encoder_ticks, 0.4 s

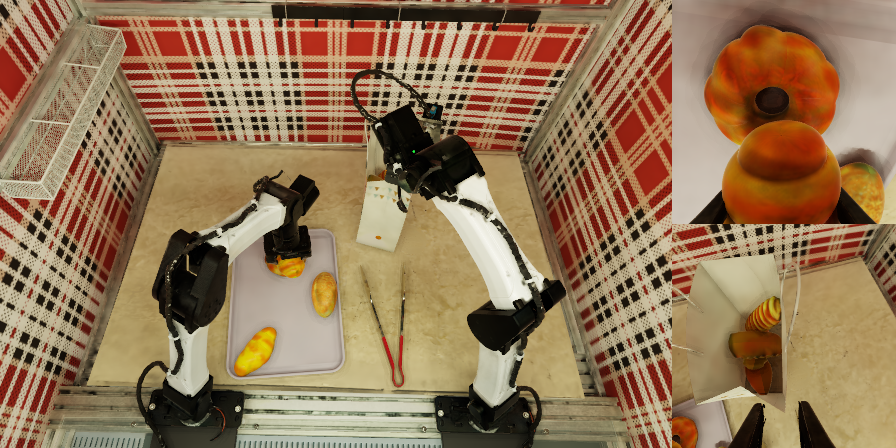R joints 35 110 135 -84 33 41, 395 -141 350, 67 -20 -72, -29 -96 0, 22. L joints -28 114 90 -66 -1 -40, 333 128 76, 0 2 -100, 21 -98 -2, 56. Camera -125 15 970, 53 0 -85, 2 -100 1
2442,3294,3583,1093,2428,2520,22,1726,3349,3073,1300,2038,1589,56

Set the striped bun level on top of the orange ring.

2442,3294,3583,1093,2428,2520,22,1776,3407,3138,1289,2046,1568,51
